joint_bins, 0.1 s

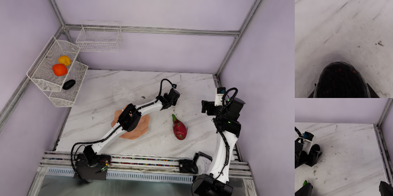R joints -24 50 55 -39 -24 -15, 286 -349 273, 85 7 -51, 8 -100 0, 88. L joints -50 159 136 -22 -22 -20, 484 -174 14, 71 -26 -66, -35 -94 -1, 49. Camera -182 -20 975, 56 2 -83, 5 -100 1

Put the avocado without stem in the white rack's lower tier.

128 128 128 128 128 128 245 128 128 129 128 128 128 120
